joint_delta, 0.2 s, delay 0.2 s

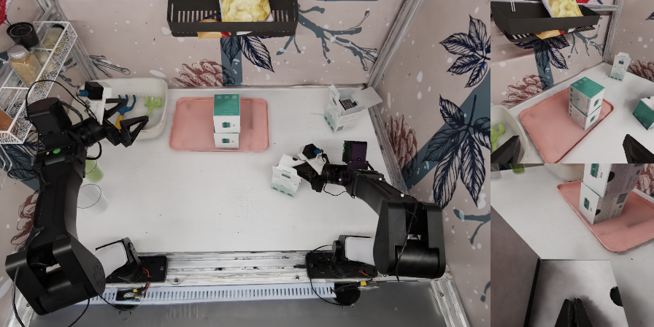R joints -5 71 27 -8 -55 -48, 268 -190 111, 41 78 -47, 89 -46 2, 1. L joints 19 63 53 -10 62 16, 331 262 319, 71 -68 -19, -68 -73 2, 88. Camera -172 -15 867, 53 -2 -85, -2 -100 1

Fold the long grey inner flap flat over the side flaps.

R502504488506502507501 L500500500500500500501
